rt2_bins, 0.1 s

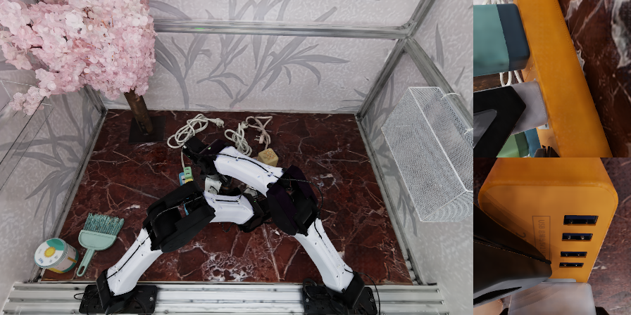R 377 38 57, 35 -11 -93, 30 95 0, 50. L 334 33 39, 79 47 -39, -34 -19 -92, 0. Camera -94 1 854, 57 -2 -82, 0 -100 2

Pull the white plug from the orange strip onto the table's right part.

0 128 128 128 128 128 128 153 128 128 128 128 128 128 255
